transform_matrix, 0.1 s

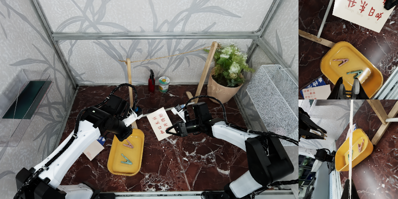R 275 -46 160, -3 94 -34, 60 -26 -76, 1. L 250 142 210, 28 -33 -90, -79 -61 -3, 20. Camera -123 50 886, 64 0 -77, -1 -100 0
right matrix: 0.803 0.595 -0.025 0.275 0.221 -0.258 0.941 -0.046 0.554 -0.761 -0.339 0.160; gripper: 0.001
left matrix: 0.540 -0.795 0.278 0.250 -0.725 -0.607 -0.326 0.142 0.427 -0.026 -0.904 0.210; gripper: 0.020

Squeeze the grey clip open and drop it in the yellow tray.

right matrix: 0.868 0.490 -0.081 0.259 0.243 -0.276 0.930 -0.054 0.433 -0.827 -0.359 0.145; gripper: 0.000
left matrix: 0.614 -0.762 0.203 0.243 -0.731 -0.647 -0.216 0.149 0.296 -0.016 -0.955 0.167; gripper: 0.018
